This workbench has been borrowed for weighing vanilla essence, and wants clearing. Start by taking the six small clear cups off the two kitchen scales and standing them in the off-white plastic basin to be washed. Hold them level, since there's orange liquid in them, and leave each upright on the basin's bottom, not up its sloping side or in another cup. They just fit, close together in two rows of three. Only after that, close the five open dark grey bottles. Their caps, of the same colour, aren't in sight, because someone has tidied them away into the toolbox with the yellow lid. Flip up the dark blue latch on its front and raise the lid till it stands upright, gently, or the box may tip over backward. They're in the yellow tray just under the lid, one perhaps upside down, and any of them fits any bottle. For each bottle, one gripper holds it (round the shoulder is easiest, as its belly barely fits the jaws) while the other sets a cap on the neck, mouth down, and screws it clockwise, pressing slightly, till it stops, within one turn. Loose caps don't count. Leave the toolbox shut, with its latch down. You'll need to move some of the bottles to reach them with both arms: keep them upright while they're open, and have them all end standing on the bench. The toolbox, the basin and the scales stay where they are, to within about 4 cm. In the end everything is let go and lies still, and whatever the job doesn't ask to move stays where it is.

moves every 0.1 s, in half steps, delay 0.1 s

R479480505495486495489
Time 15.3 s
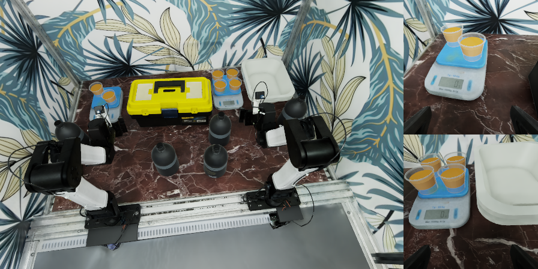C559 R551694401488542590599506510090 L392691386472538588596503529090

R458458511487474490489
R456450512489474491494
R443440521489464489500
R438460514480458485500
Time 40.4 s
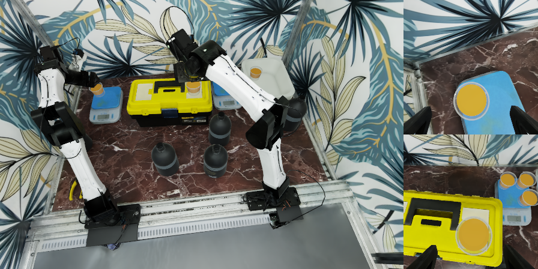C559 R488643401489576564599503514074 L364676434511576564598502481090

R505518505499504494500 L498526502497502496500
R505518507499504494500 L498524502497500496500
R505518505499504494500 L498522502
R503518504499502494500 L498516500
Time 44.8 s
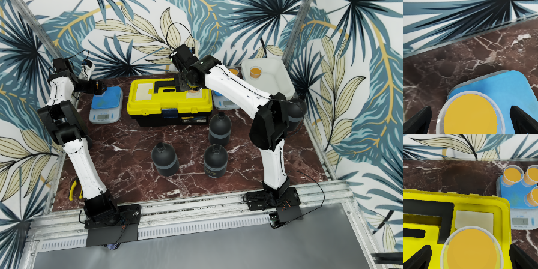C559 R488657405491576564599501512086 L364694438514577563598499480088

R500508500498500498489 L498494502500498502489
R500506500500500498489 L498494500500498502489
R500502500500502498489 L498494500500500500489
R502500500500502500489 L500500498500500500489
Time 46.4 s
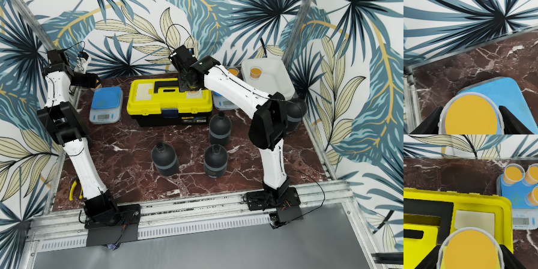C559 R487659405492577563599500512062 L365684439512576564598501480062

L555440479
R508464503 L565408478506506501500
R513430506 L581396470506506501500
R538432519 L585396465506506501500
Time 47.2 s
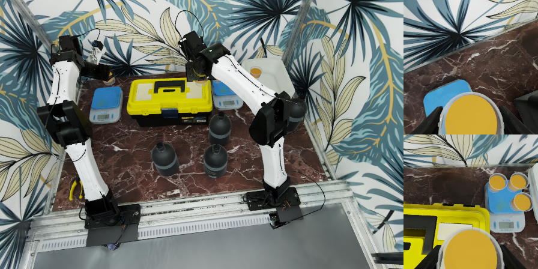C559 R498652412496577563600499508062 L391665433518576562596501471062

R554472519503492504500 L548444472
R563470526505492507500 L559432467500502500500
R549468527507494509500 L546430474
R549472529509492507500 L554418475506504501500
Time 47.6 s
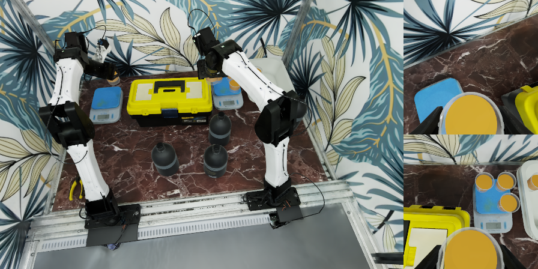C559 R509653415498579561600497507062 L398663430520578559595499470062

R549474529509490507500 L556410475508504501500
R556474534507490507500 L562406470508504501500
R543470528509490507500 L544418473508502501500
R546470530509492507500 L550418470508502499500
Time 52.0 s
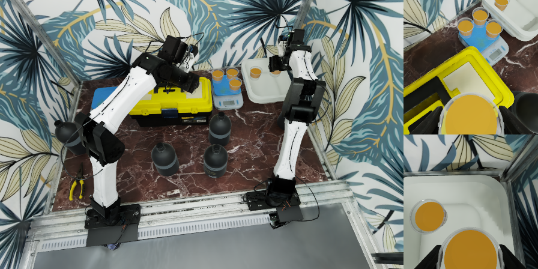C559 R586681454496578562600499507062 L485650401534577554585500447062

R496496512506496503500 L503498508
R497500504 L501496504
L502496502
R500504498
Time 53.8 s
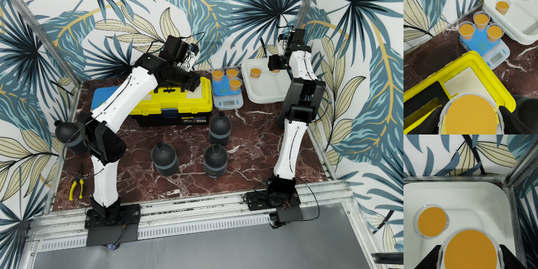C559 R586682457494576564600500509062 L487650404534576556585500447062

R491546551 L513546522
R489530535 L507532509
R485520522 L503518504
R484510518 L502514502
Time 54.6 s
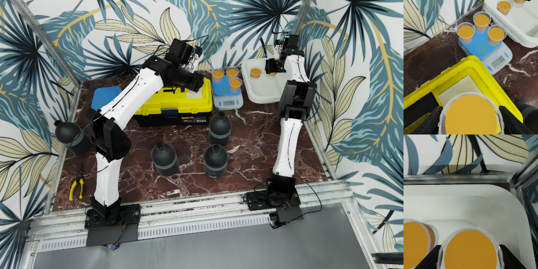C559 R586695464494578562600501509062 L489656407534576555585500447062

R489506519
R488506517 L498496498
R488512515 L498498498
R487518510 L498498498
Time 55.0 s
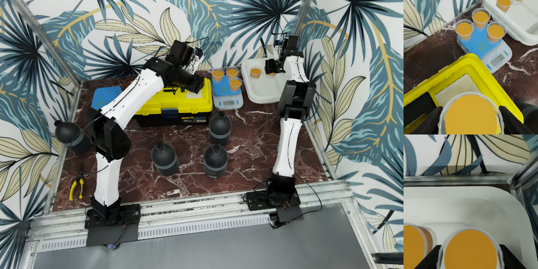C559 R586695465494577564600500509062 L490657407535576555585499447062

R487516508 L496498497
R487512508 L496498497
R489508509 L496498497
R489508509 L497498496
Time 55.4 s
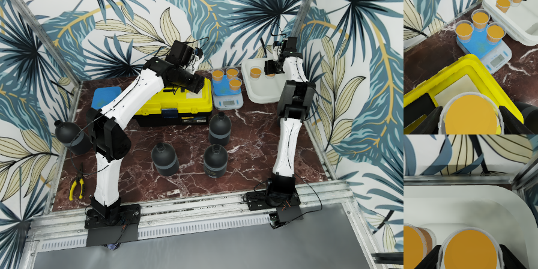C559 R586696466494577564600500509062 L490657408535576555585499447062

R489508509 L497498496
R491508507 L496498497
R496504503 L496498497
L496498497
R502496500 L496498497
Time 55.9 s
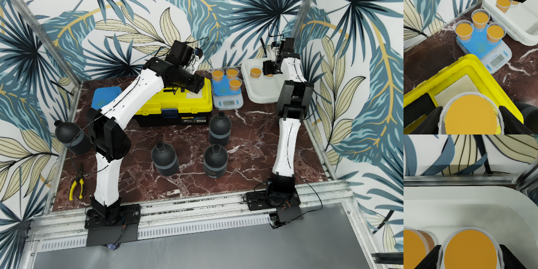C559 R584698466494577564600500509062 L490657408535576555585499447062

R502496500 L496498497
R502496500 L496498497
R502496500 L496498497
R502496500 L496498497
R502496500
hold
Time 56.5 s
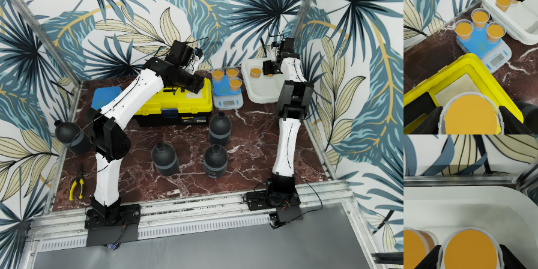C559 R584698466494577564600500509062 L489657407535576554584499446062

hold
hold
R502496500
R502496500500500500514 L500498502502498500525
R500496500500500500508 L500498502502498500525
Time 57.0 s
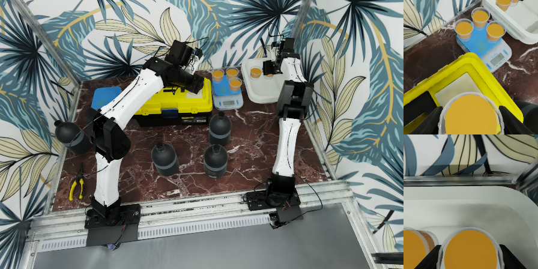C559 R584698466494577564600500509065 L489657407535577554584499446070

L502498502502500500516
L502496502
L504494503
L504496503
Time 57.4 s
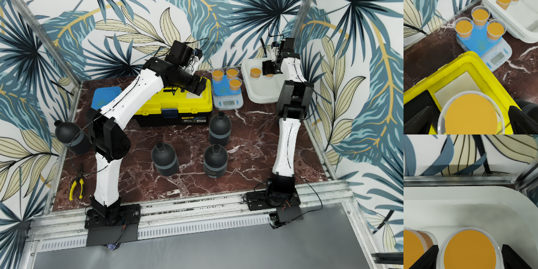C559 R584698467494577564600500509070 L489657407535577554584499446086

L502496502
L502496502
L502496502
R502478482 L504496503
R508454467 L502496502
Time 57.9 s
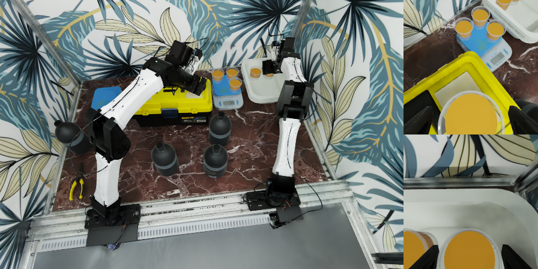C559 R584697467495576564600500509070 L489657407535577554584499446086

R495434449
R480408439500496500500
R476398449504496499500
R464400451506494499500
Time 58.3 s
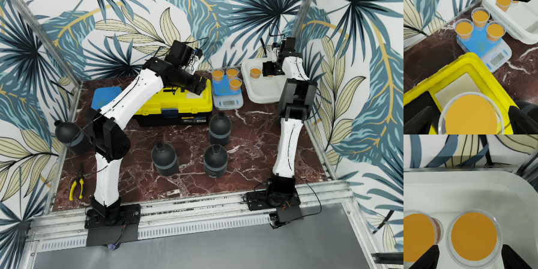C559 R583691459494578562600501509070 L489657407535576554584499446086

R455420444504494499500
R442440434498494500500
R436438435498492498500
R440430438500494498500
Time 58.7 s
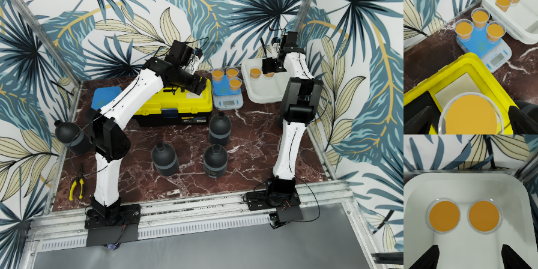C559 R578683452493578562599500511070 L489657407535576554584499446086

R444428432
R447430429500498500500
R447432427498498500500
R447436427498496500500
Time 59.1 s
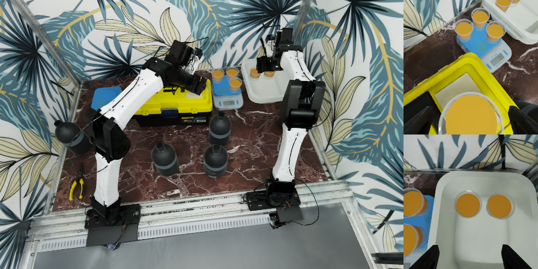C559 R568672443491578562599500515070 L489657407535576554584499446086

R447442425
R448446423494496499500
R448446423494498499500
R441438414494496497500 L494476487
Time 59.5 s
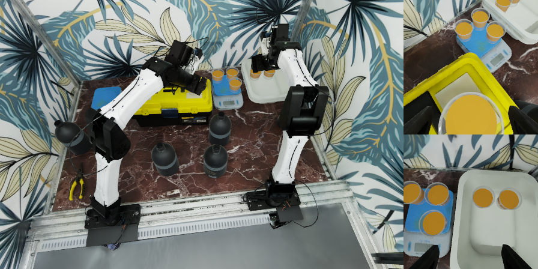C559 R559663435488578561598500518070 L489657407535576554584499446086

R432432400494496497500 L485452474
R432436402494496499500 L467444461502496498500
R437446411494498499500 L453442456506494497500
R446460420492500499500 L444454452506492497500
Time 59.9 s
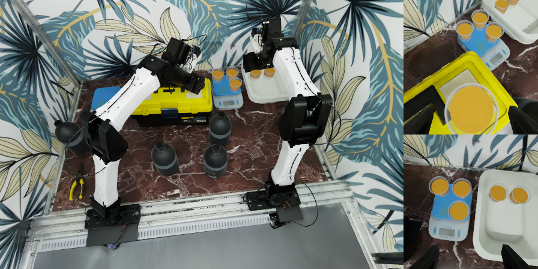C559 R548652424486578561597500523070 L487651403535576555584500446086

R445472430490500497500 L437476456509488495500
R438472437492500497500 L432498463511486493500
R433462443 L428510462511484493500
R459464456 L456502484511488493500
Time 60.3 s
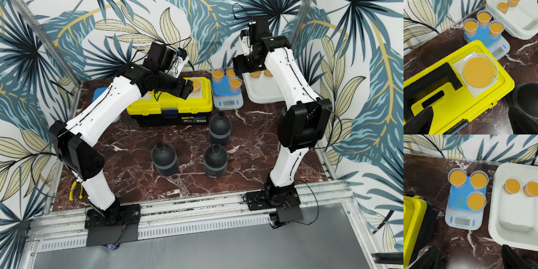C559 R537650416485581556597500526070 L476646393534573560586501450086

R459468462500504500500 L459490489515488490500
R454474466500504500500 L454492484517486490500
R436474465500502498500 L436504467513484490500
R447484471 L452496480511486491500
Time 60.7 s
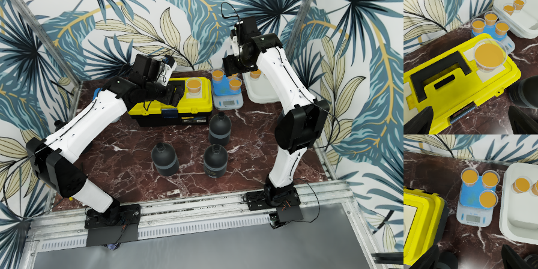C559 R527646411484581556596500527070 L467646386533568566589502454086

R449498477498502498500 L454488484513488490500
R448510483495504495500 L452494480515488492500
R434512483495502495500 L436510465511486491500
R446510485 L454504478509488493500
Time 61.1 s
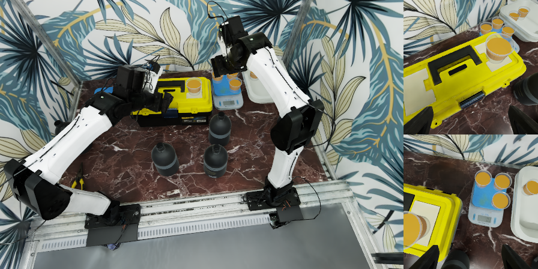C559 R516644408482581556596501529070 L458645380531562572591502459086

R448508481 L454496480511488491500
R448504483497504496500 L451498477513488492500
R437500486 L440510468511486493500
R446506483497500496500 L455504476509490495500
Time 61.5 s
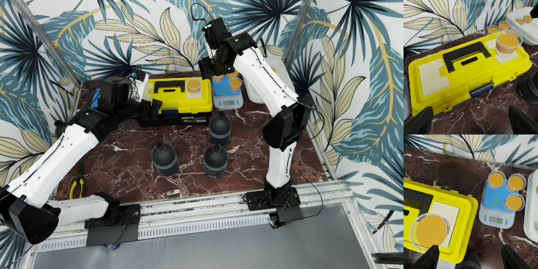C559 R503643406481581555595501531070 L447644372528555579594501466086

R462512483495502495500 L466498483509492495500
R476510487495504495500 L471506490505494495500
R475506491497504496500 L469514488503494496500
R471508488497502496500 L475512489503496496500
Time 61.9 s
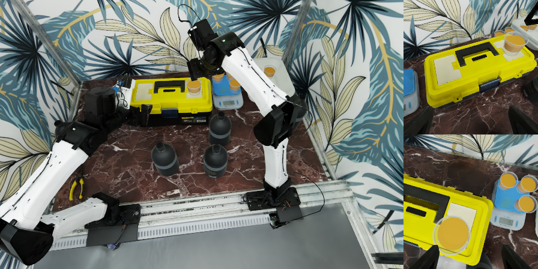C559 R496643404480582554595502532070 L440642368525549583596501471086

R477510487497502494500 L485508492
R485510490497502494500 L490510497500500498500
R489510491499502494500 L492512499498500498500
R489508492499502494500 L492514497498500498500
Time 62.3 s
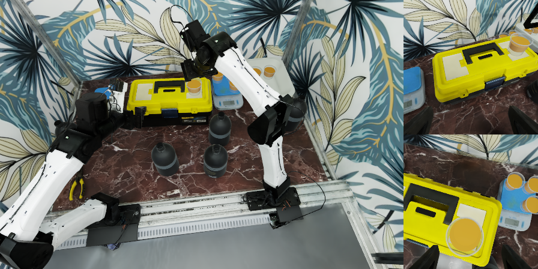C559 R491644403480582553594502533070 L436641366524547585596500473086

R487508492499502494500 L490514497
R485508494 L490514497500500498500
R493510493497502494500 L496514501
R501510494497502494500 L503516504
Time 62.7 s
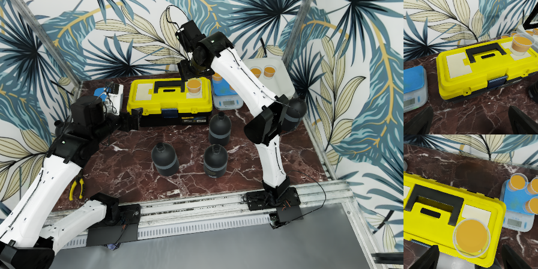C559 R488643403480582553594502533070 L434642364523545586597500474086

R507510495499502494500 L507512509
R507508495499502494500 L507512509
R507508495 L507512509
R505508495 L507512509
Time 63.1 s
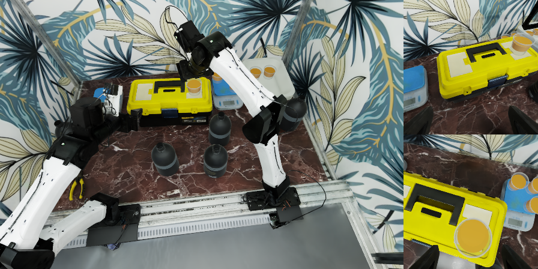C559 R489644403480582553594501533070 L434641364523545587597500474086

R504508497 L505514509
R503508496 L503512506
R503508496 L501506504
R502506498
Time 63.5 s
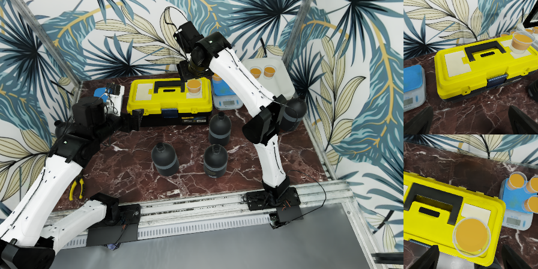C559 R489644402482583553595500532070 L435643365524546586596499473086

hold
hold
hold
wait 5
R501520504500500502518
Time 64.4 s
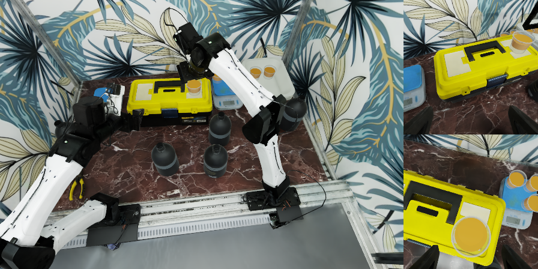C559 R489645402483583553595499532070 L435643365524546585596499473086

R501538508500500502518
R501542510502500502511
R496514518509502509500
R493492521512500514500
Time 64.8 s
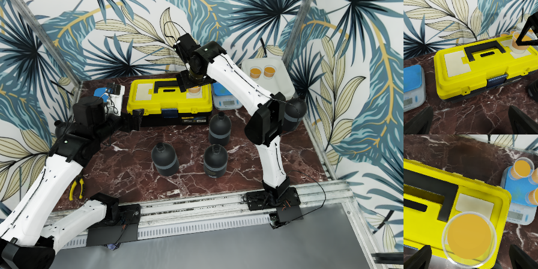C559 R490657401487587548595496532088 L435643365524546585596499473086

R493482521514500514500
R493480519512500514500
R494486517511500511500
R496488516509500509500
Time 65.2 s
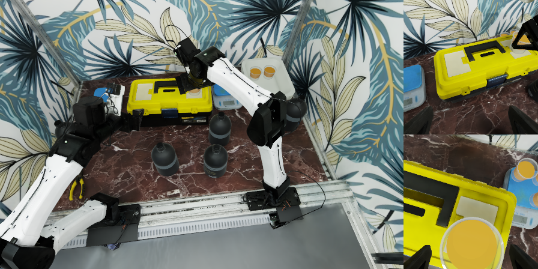C559 R489659402485585550595497532088 L435643365524546585596499473086

R498490514507500509500
R500488514507500509500
R500486514507500509500
R500480512507500509500
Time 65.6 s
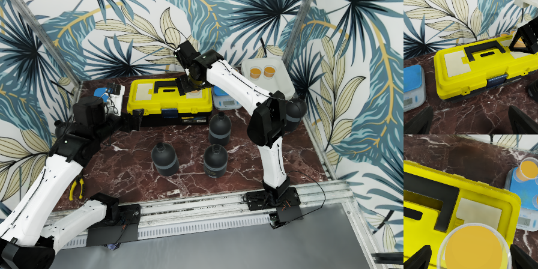C559 R488661403485585550595497532088 L435643365524546585596499473086

R501474510507500509500
R501474508507500509500
R501474506505500507500
R503474506505500507500
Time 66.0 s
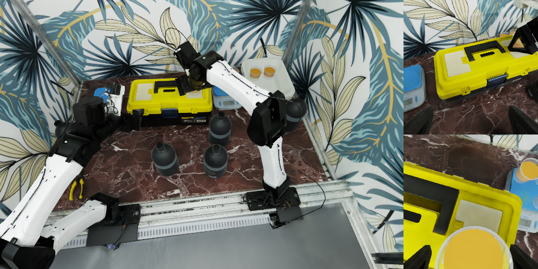C559 R488662404485585551595498532088 L435643365524546585596499473086

R501476506505500507500
R499480504505498507500
R498486502
R496496499
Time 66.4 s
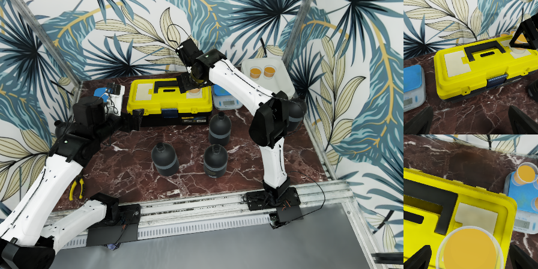C559 R489658405482582554595501532088 L435643365524546585596499473086

R498508500
R500512500
R500512500
R500512500
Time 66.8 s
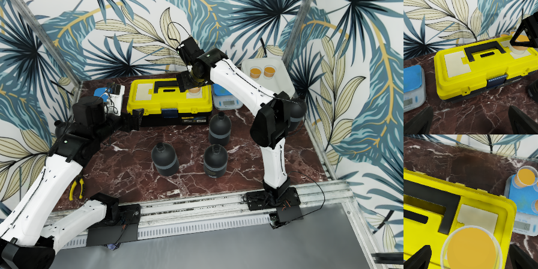C559 R488657405481582554595501532088 L435643365524546586596499473086

R500510500
R500510500
R500506502
R500508502
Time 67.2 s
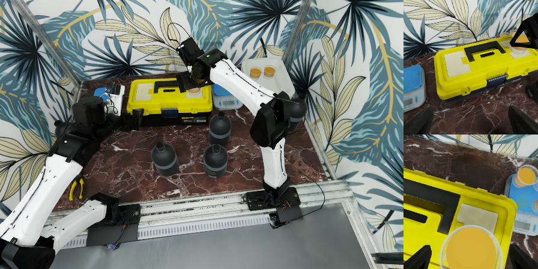C559 R489658405481583553595501532088 L435643365524546586596499473086

R500506502
R500506502
R500506502498502498495
R500506502498500498495
R500504502498500498491
R500502500500500500491
R500498500500500500491
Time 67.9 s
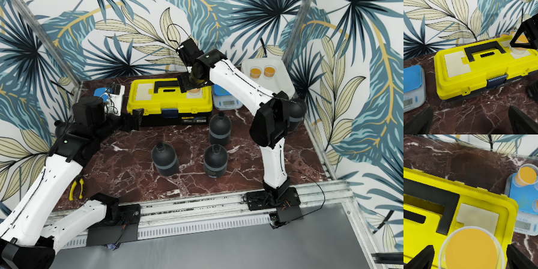C559 R488659405482583553595500532077 L435643365524546586596499473086

R500496500500500500491
R500496500500500500491
R500496500500500500491
R500498500500500500491
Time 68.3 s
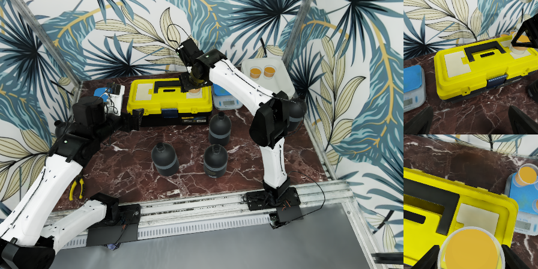C559 R488659405482583553595500532066 L435643365524546586596499473086

R500500500500500500491
R500500500500500500491
R500500500500500500495
R500500500500500500495
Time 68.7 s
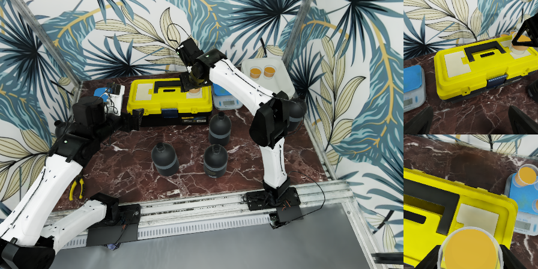C559 R488659405482583553595500532062 L435643365524546586596499473086

R504468501500500500495
R508434501500500500506
R532436514
R562458522
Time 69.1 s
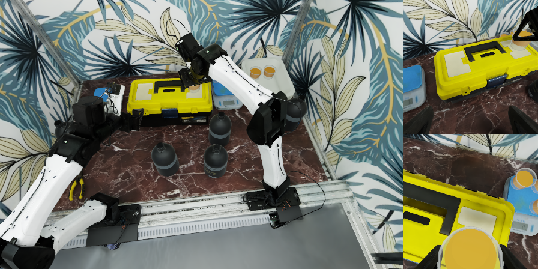C559 R488650407480581555595501532062 L435643365524546586596499473086

R580496523495500495500
R586498523495500495500
R578492520
R570482517502494502500
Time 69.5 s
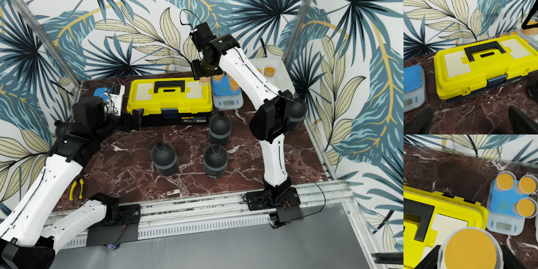C559 R501652413485584552596499529062 L435643365524546586596499473086

R570478519504494503500
R572472523507494505500
R565468525509492505500
R567474527509492505500
